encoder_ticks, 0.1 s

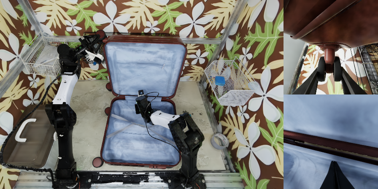R joints 34 109 65 7 19 13, 447 -55 89, 79 17 -59, 22 -98 1, 0. L joints 0 136 143 27 52 85, 598 173 479, 53 -79 31, 49 -2 -87, 46. Camera -110 -55 899, 62 0 -79, 0 -100 1
2435,3292,2788,2125,2260,2194,0,2049,3596,3672,2359,2637,3018,46

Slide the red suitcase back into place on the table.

2425,3299,2798,2151,2258,2187,0,2049,3583,3640,2382,2652,3027,39
